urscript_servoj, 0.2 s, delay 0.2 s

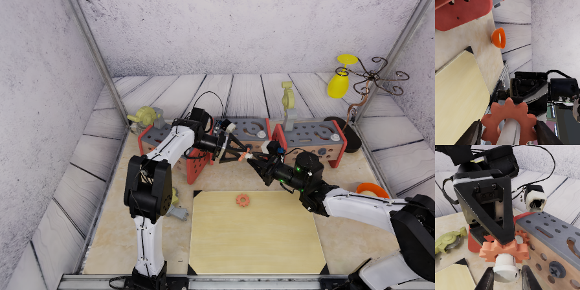R joints 34 88 42 39 -20 -4, 347 -4 220, 59 80 -12, 80 -60 2, 26. L joints -15 117 98 -53 74 -13, 370 36 221, -17 -95 -25, -16 -23 96, 50. Camera -125 94 848, 65 2 -76, 1 -100 -2
servoj([0.6019, 1.5389, 0.7265, 0.6797, -0.3510, -0.0616]) # right
rq_move(185) # right
servoj([-0.2596, 2.0493, 1.7071, -0.9201, 1.2966, -0.2283]) # left
rq_move(120) # left

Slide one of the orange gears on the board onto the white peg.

servoj([0.6163, 1.5925, 0.7513, 0.7003, -0.3293, -0.0601]) # right
rq_move(227) # right
servoj([-0.2620, 2.0512, 1.7061, -0.9143, 1.2935, -0.2360]) # left
rq_move(156) # left
